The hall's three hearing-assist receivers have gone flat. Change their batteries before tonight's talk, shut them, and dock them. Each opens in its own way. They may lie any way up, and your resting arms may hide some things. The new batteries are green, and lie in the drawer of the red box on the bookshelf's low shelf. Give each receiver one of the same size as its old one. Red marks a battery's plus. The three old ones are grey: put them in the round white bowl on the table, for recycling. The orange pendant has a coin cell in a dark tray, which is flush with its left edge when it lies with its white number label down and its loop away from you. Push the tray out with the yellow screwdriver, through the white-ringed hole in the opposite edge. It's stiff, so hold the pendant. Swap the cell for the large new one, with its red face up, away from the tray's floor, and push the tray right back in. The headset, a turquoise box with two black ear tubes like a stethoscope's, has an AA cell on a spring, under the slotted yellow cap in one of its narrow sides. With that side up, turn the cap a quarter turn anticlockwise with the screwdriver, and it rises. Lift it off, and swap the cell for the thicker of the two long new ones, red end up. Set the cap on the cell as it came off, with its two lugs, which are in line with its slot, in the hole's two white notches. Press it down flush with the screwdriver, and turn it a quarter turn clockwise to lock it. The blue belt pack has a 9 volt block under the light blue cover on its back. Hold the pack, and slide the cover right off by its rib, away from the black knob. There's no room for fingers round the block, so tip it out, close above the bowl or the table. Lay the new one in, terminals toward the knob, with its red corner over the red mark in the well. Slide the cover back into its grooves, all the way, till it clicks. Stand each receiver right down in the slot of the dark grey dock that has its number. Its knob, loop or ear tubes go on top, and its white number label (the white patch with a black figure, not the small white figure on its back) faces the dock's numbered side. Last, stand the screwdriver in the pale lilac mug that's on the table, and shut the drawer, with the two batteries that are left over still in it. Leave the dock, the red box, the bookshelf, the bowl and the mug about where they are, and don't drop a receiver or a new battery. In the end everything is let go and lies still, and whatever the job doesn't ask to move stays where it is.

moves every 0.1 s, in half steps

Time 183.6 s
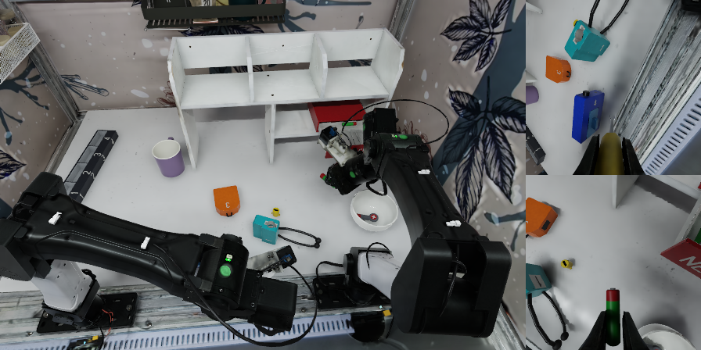C550 R537646369464583543578502562013 L481646311503584553541548422019

R459558516508474502490
R459558520508474502490
R459558522510474505490
R457556526510474505490
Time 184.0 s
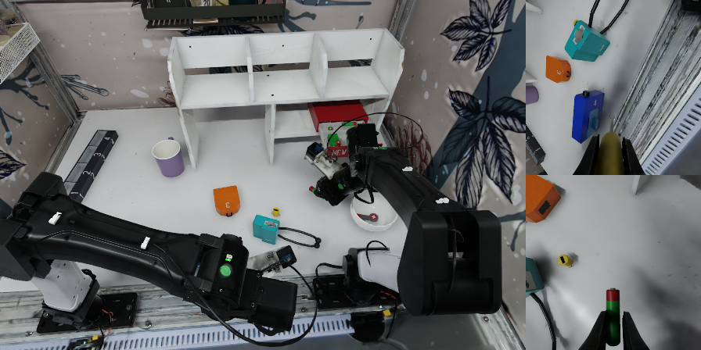C550 R531659369461585536571503571013 L481646311503584553541548422019

R461548524512476505490
R463540524512478505490
R469530522512482505490
R473516521512484507490
